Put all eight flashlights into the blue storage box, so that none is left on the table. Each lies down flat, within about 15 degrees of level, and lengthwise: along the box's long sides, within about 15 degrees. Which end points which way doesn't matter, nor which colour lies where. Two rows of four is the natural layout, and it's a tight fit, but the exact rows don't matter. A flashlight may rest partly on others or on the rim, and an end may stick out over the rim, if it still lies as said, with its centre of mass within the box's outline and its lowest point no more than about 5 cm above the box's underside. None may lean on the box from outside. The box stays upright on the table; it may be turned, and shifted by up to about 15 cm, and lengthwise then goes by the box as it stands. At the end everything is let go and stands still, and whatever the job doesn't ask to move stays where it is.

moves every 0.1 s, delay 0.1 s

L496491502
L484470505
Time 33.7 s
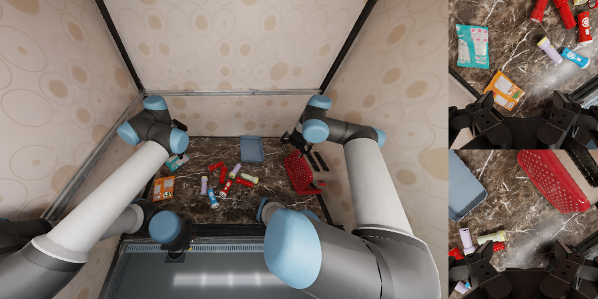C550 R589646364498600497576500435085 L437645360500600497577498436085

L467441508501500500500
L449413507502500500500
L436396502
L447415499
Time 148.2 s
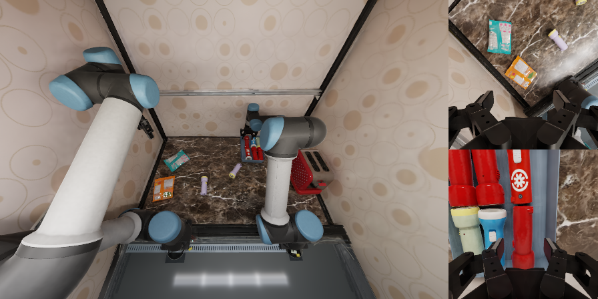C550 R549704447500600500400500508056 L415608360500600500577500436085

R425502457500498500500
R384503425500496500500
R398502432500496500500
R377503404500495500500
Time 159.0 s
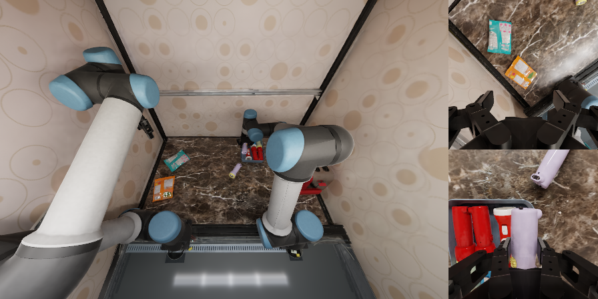C550 R539695416500600500400500505034 L415608360500600500577500436085

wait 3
R499506500
R499512500
R499512500
R500517499
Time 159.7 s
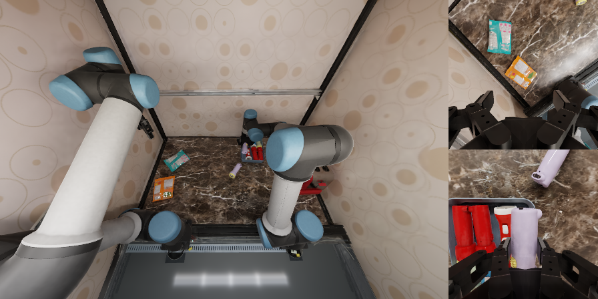C550 R539696416500600500400500505034 L415608360500600500577500436085

R500520498
R500518498
R500520497
R500521497
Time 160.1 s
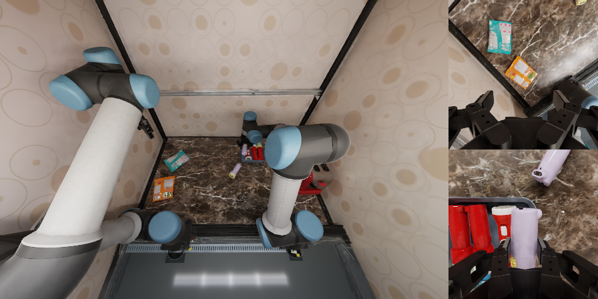C550 R539700417500600500400500505034 L415608360500600500577500436085

R500518497
R500519497
R500519497
R500519497
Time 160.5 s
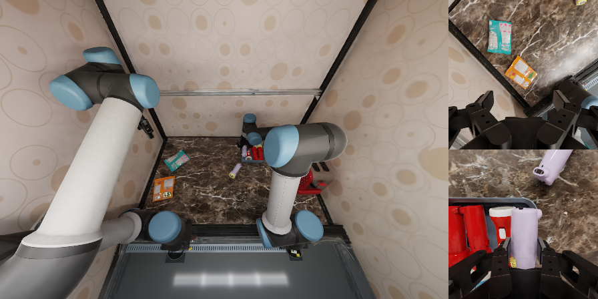C550 R539704416500600500400500505034 L415608360500600500577500436085

R500517498
R500515498
R500511498499499500514
R500507498499499500508
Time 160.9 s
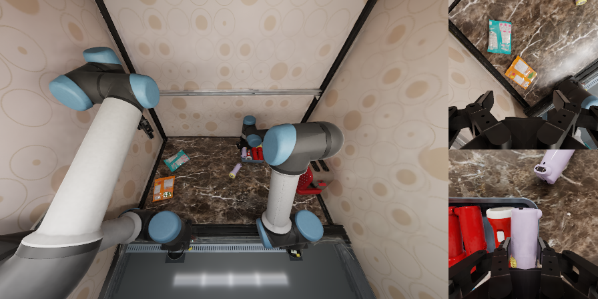C550 R539707416500600500400500505034 L415608360500600500577500436085

R500505497499500500508
R500504498500500500508
R500497498500500500505
R500491498
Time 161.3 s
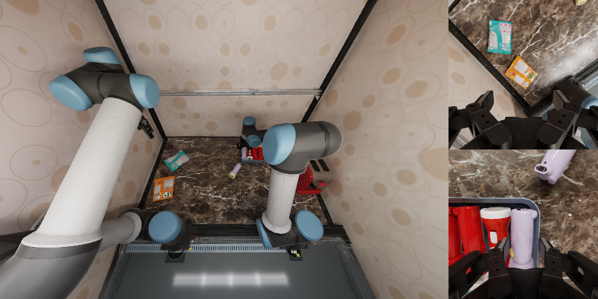C550 R539708416500600500400500505042 L415608360500600500577500436085

R500484498
R500479499
R500478500
R499482501
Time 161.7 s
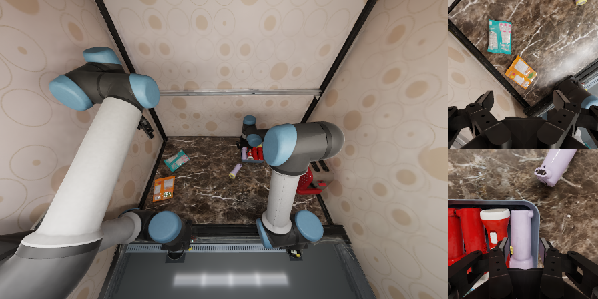C550 R540705416500600499400500505042 L415608360500600500577500436085

R499486501
R499489501501500500514
R499491501501500500514
R499492501501500500514
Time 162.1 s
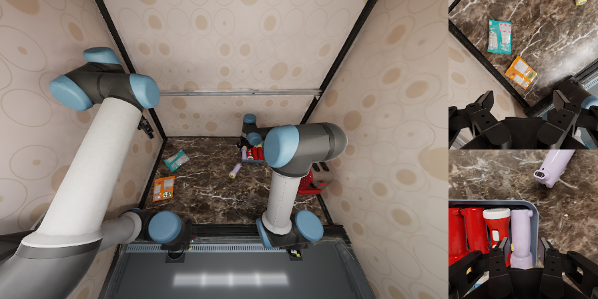C550 R540703415500600499400500505043 L415608360500600500577500436085

R499493501501500500514
R499494501
R499494501
R499495501
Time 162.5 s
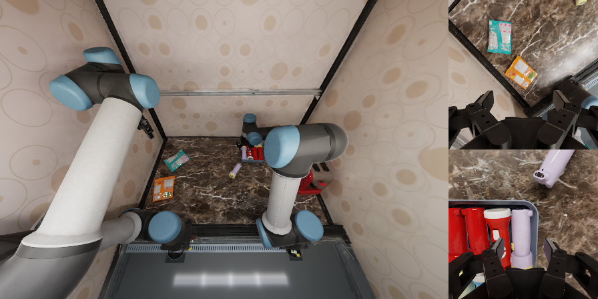C550 R540702416500600500400500505056 L415608360500600500577500436085

R499496501
R500498501
hold
hold
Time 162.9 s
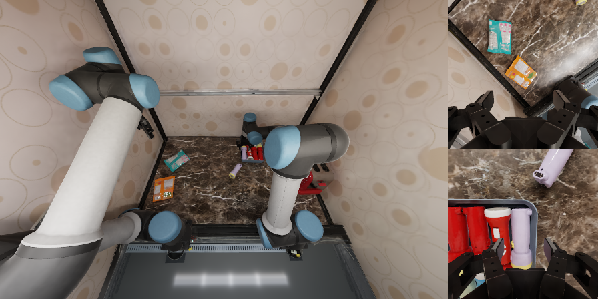C550 R539701416500600500400500505056 L415608360500600500577500436085

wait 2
R498502496499502500500
R491504486499506500500
R482506472499512500500
R473509455500520500500
R466512440500526500500
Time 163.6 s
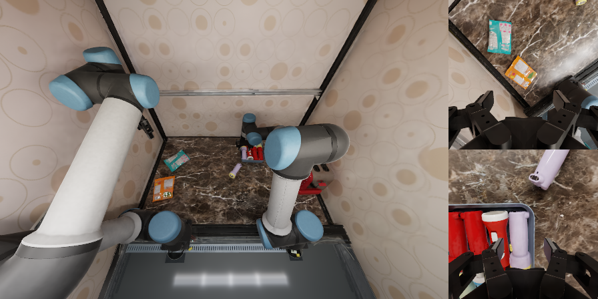C550 R537701412500600500401500511056 L415608360500600500577500436085

R463514429500531500500
R464515423500532500500
R468514423500532500500
R474513430500528500500
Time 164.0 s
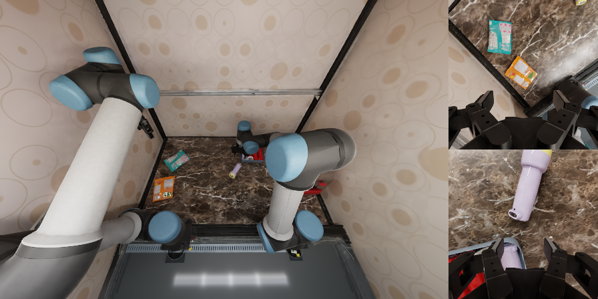C550 R528704396500600500407500536056 L415608360500600500577500436085

R481510445500522500500
R488508463500515500500
R493505477500509500500
R497503487500504500500
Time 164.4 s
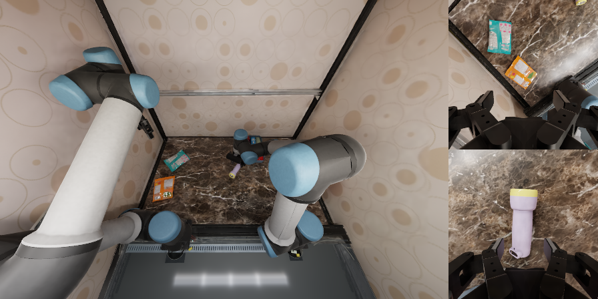C550 R524706384500600500414500551056 L415608360500600500577500436085

R499502493
R500502496
R500502497
R500502498
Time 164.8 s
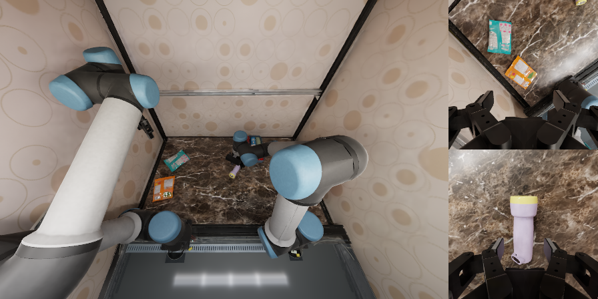C550 R523707382500600500415500553056 L415608360500600500577500436085

hold
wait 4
R500506500
R500512500
R500514500
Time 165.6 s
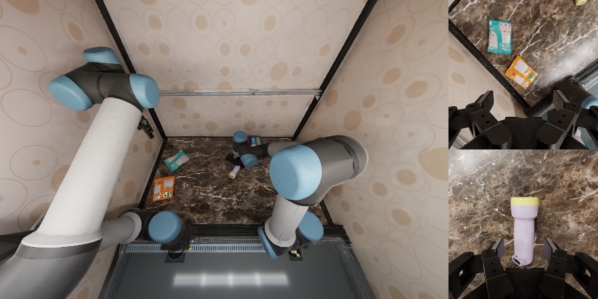C550 R523707382500600500415500553056 L415608360500600500577500436085

R500518500
R500521500
R500519500
R500521500
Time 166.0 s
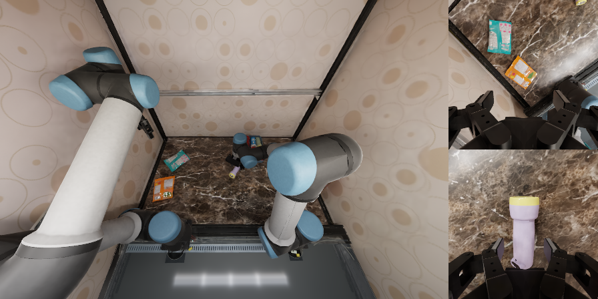C550 R523711382500600501415500553056 L415608360500600500577500436085

R500522500
R500520500
R500515500
R500510500
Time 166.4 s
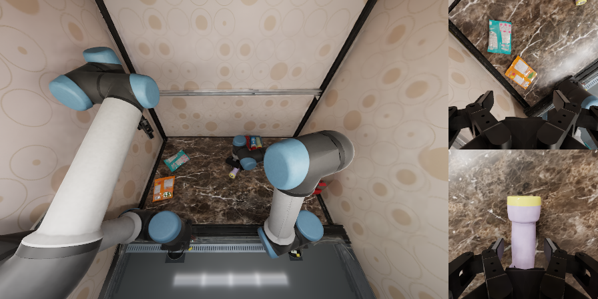C550 R523716382500600501415500553056 L415608360500600500577500436085

R500506499499501500460
R500504499499501500460
R501503499499501500460
R501502499
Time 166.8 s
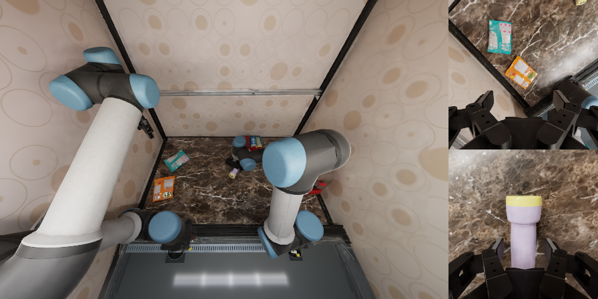C550 R523717382500600500415500553043 L415608360500600500577500436085

R500502500500500500460
R500499499500500500466
R500499499500500500466
R501499499500500500466
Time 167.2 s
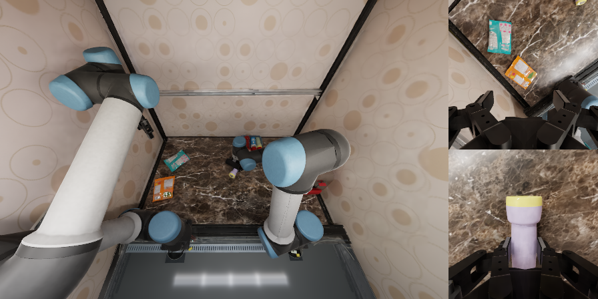C550 R523717382500600500415500553034 L415608360500600500577500436085

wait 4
R500493499
R500487499
R500481499
R500476500
R500473501
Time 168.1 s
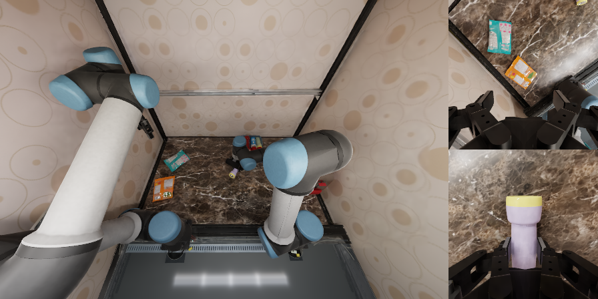C550 R523715381500600500415500553034 L415608360500600500577500436085

R500477502
R499476503
R499475503
R499473503
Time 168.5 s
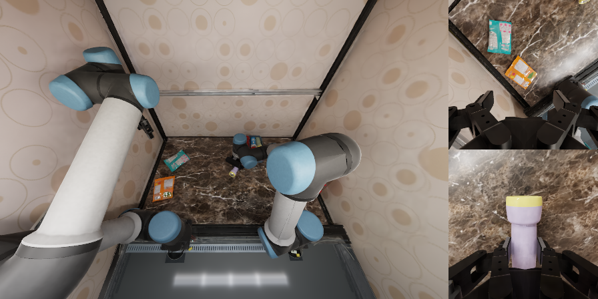C550 R523710381500600499415501553034 L415608360500600500577500436085

R499472503
R499471503
R499475503
R499475502
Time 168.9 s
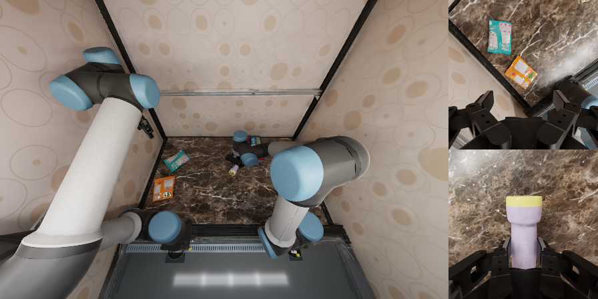C550 R523705381500600499415501553034 L415608360500600500577500436085

R500474502
R500473502
R499471502
R499471503
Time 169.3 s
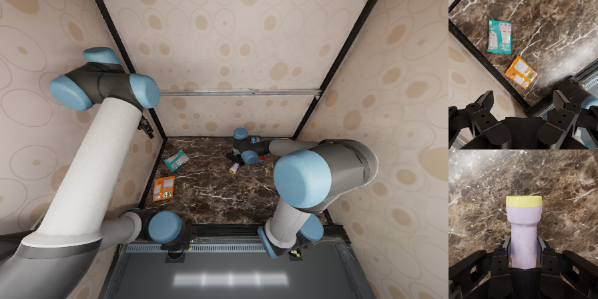C550 R523700381500600499415501553034 L415608360500600500577500436085

R499475503
R499481503
R500486502
R500490502
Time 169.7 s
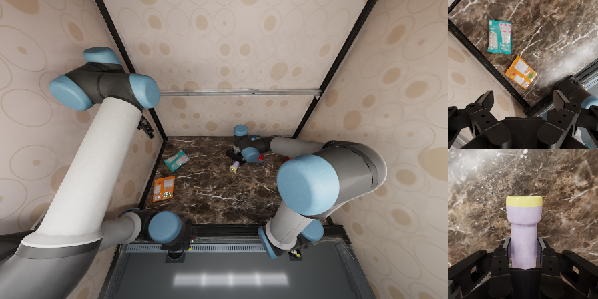C550 R523695381500600499415501553034 L415608360500600500577500436085

R500493502
R499494502
R499494502
R499495502
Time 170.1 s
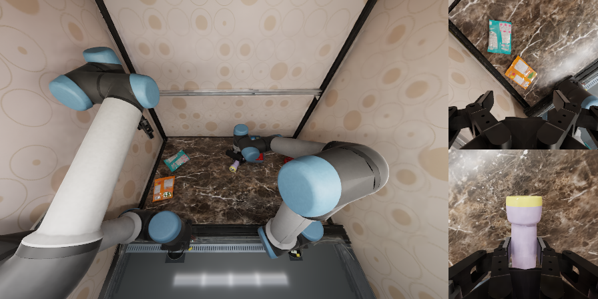C550 R523694382500600500415500553034 L415608360500600500577500436085

R500496502
R500498501
hold
hold
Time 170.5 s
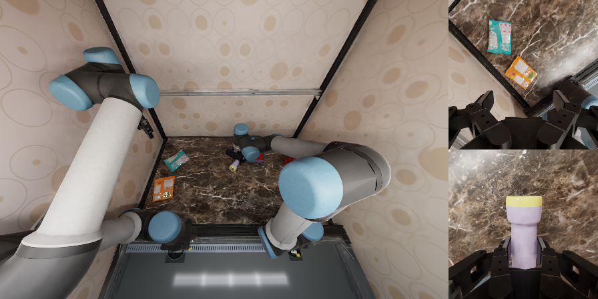C550 R523693382500600500415500553034 L415608360500600500577500436085

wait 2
R500500506499499500490
R502498522499496500490
R504496546499491500490
R508495573499486500490
R513496599500480500490
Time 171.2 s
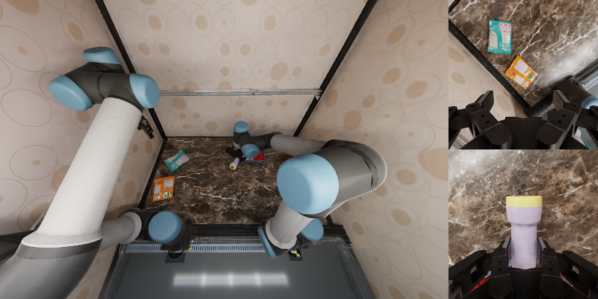C550 R523692389500600500413500549034 L415608360500600500577500436085

R521498619500476500490
R529502631500473500490
R525503603499479500490
R531507603499479500490
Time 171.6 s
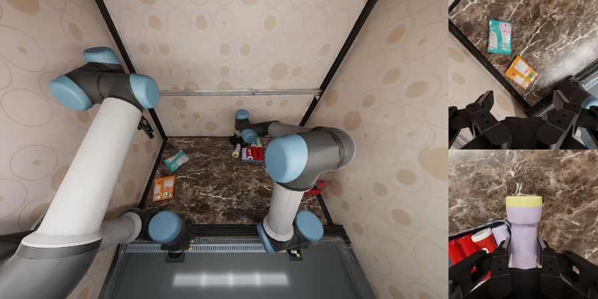C550 R528691417500600501405500531034 L415608360500600500577500436085

R535510599499479500490
R539513597499479500490
R539514587499481500490
R532513568500485500490
